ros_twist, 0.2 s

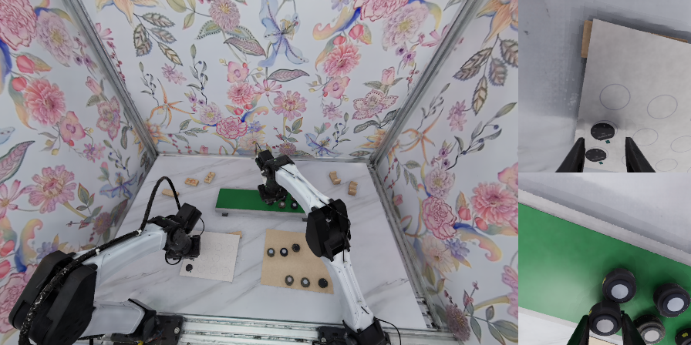R 445 -48 72, 13 6 -99, 34 -94 -2, 28. L 225 231 38, 11 1 -99, 18 -98 1, 37. Camera -44 -36 809, 65 4 -76, 6 -100 -1

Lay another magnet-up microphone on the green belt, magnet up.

right_twist: {linear: {x: -0.001, y: -0.001, z: 0.008}, angular: {x: 0.00, y: -0.01, z: 0.01}}
right_gripper: {position: 0.022}
left_twist: {linear: {x: 0.001, y: -0.002, z: 0.000}, angular: {x: -0.01, y: 0.02, z: 0.01}}
left_gripper: {position: 0.037}
